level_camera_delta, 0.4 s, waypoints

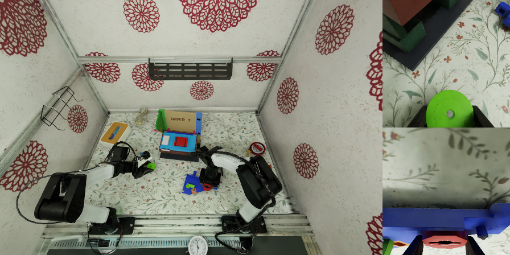R 82 849 309, -11 97 -22, 96 5 -27, 42. L -232 822 402, 70 64 32, 42 -1 -91, 43. Camera 879, 0 77 64, 100 0 0

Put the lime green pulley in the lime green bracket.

R508512498499498495458 L525496487502515501457
